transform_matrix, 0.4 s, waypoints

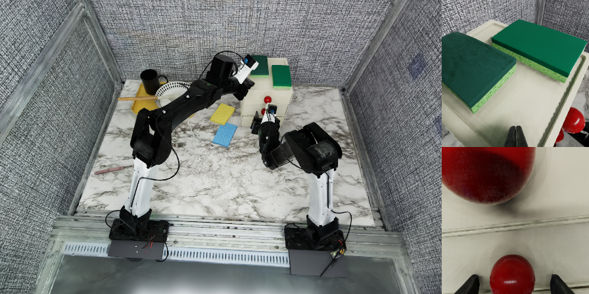R 479 -140 99, 99 0 -14, -2 -99 -12, 60. L 513 -73 238, 56 -72 -42, -80 -60 -3, 0. Camera -200 6 900, 54 3 -84, 5 -100 0
right matrix: 0.139 -0.017 0.990 0.479 -0.121 -0.993 0.000 -0.140 0.983 -0.120 -0.140 0.099; gripper: 0.060
left matrix: 0.226 -0.800 0.556 0.513 -0.351 -0.599 -0.720 -0.073 0.909 -0.032 -0.416 0.238; gripper: 0.000

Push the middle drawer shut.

right matrix: 0.164 -0.017 0.986 0.471 -0.105 -0.995 0.000 -0.140 0.981 -0.103 -0.165 0.095
left matrix: 0.260 -0.810 0.525 0.509 -0.370 -0.586 -0.721 -0.073 0.892 -0.007 -0.452 0.225
